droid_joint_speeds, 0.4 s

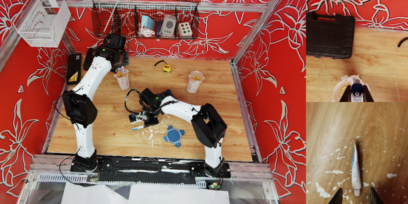R joints 50 113 80 -46 -22 -59, 223 43 50, -15 40 -91, 94 35 0, 39. L joints -18 119 120 -54 -13 -18, 524 184 216, 63 4 -77, 9 -100 2, 15. Camera -112 -10 908, 48 1 -88, 4 -100 1

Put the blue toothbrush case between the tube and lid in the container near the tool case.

[0.00, 0.00, 0.00, 0.00, 0.00, 0.00, 0.60, 0.00, -0.02, -0.13, 0.10, 0.00, 0.00, 1.00]
